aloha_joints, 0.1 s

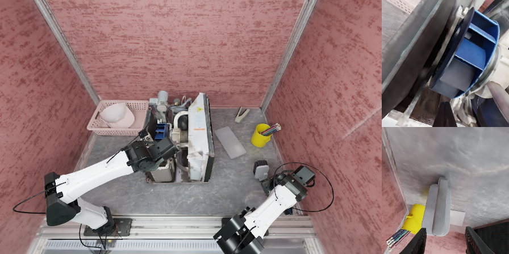R joints -54 49 43 -63 -23 109, 155 -412 134, 49 -6 -87, -30 93 -23, 52. L joints -58 86 82 -64 -36 -81, 258 78 224, 65 7 -76, 40 -87 27, 0. Camera -121 -68 885, 62 0 -79, 0 -100 0
[-1.015, 1.500, 1.435, -1.124, -0.631, -1.420, 0.00, -0.942, 0.855, 0.752, -1.104, -0.397, 1.900, 0.57]

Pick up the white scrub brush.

[-1.015, 1.500, 1.435, -1.124, -0.631, -1.420, 0.00, -0.975, 0.888, 0.696, -1.010, -0.487, 1.899, 0.57]
